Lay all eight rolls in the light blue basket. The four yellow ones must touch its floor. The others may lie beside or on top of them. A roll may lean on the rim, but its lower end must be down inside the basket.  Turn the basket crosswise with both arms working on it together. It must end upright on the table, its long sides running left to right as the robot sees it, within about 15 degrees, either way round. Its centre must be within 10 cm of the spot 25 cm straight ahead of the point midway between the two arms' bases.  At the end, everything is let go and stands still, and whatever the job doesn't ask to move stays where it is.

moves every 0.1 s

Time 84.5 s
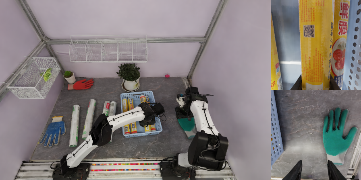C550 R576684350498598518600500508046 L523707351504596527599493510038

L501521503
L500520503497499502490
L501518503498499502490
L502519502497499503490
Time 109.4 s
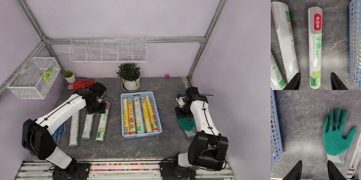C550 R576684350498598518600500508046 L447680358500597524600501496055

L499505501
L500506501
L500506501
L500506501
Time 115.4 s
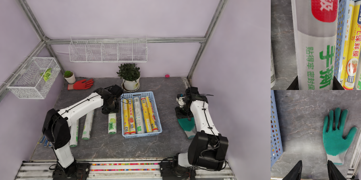C550 R576684350498598518600500508046 L466687361497597524599501510047

hold
L515501505501501499490
L529501509503501497490
L542502512505501495490
L546509512504500495490
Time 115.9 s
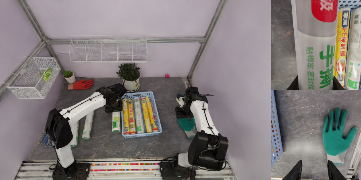C550 R576684350498598518600500508046 L474684363502596529600496508047

L545514512503499496490
L545513514504498496490
L546511514504498496490
L547510512504499496490
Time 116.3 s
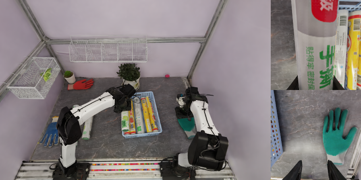C550 R576684350498598518600500508046 L488684366507594532599491507047

L548511511503499496490
L547512509502499497490
L546513508502498497490
L543515506501498498490
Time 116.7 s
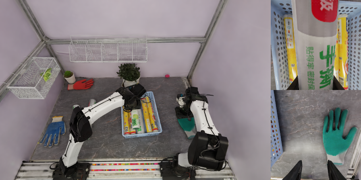C550 R576684350498598518600500508046 L504684369513592536599484505047

L541518504501498499490
L540521503500498499490
L527521501
L516530497498498503490
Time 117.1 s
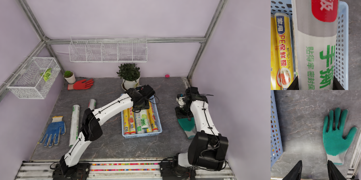C550 R576684350498598518600500508046 L517685369516591538598480505047

L506535495497498504490
L505538496497498504490
L505536497497499504490
L506537499495499503490
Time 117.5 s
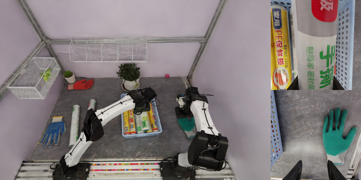C550 R576684350498598518600500508046 L517690368514592536598482507047

L505536501494500502490
L505533502493500501490
L506528501492500500490
L506525501492500499490
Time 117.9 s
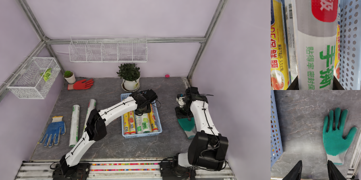C550 R576684350498598518600500508046 L518695367513594533599484507047

L503525501492500499490
L500527500491499500490
L499526501491499500490
L499524501492499500490
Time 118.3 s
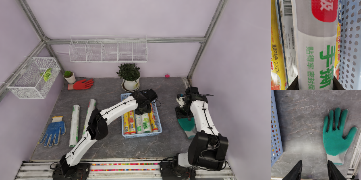C550 R576684350498598518600500508046 L519697368514595529598483508047

L499521500494500501490
L499518499495500501490
L500517500496500501490
L500518500496500501490
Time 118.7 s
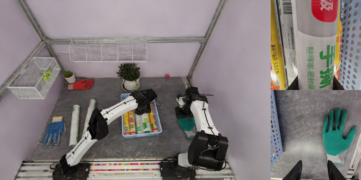C550 R576684350498598518600500508046 L519699368514595527598483508047

L500517500496500501490
L499511500
L500504501
L501497501
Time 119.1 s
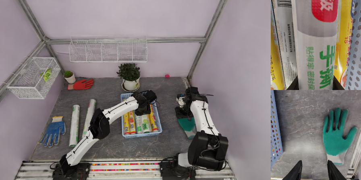C550 R576684350498598518600500508046 L519703368513596524598485509047

L501496500
hold
hold
hold
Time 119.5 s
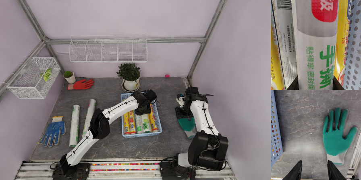C550 R576684350498598518600500508046 L519702368513596524598484509047

L499500499500500500514
L499500499500500500508
L499500499500500500507
hold
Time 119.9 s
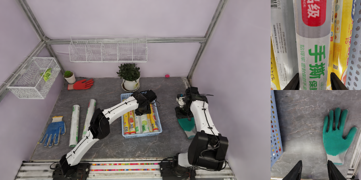C550 R576684350498598518600500508046 L519703368513596524598485509055

L500498499
L501496500
L502495500
L501486500
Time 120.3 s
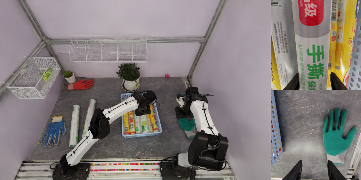C550 R576684350498598518600500508046 L519704367512597523599486509055

L501477500
L500465500502500493500
L499457500502500487500
L484460498501500490500
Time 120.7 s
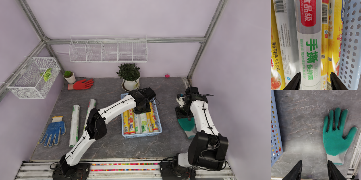C550 R576684350498598518600500508046 L518694366519595525597479509054

L473464501500500494500
L464480503500500499500
L459497501499501504500
L456507498498502506505
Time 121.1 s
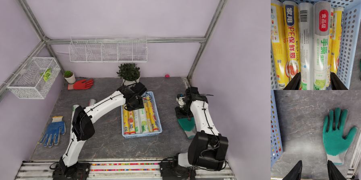C550 R576684350498598518600500508046 L506685367521594526596476510055

L458507498498503505505
L458504499499503504500
L458500500500503504500
L459499501500503504500
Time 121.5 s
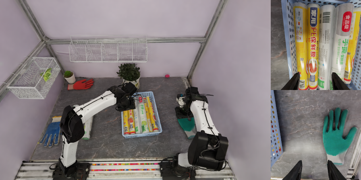C550 R576684350498598518600500508046 L492685366517595525597480510059

L459501500500504504500
L458503499499504505500
L457504498499503505500
L457503498499503505500
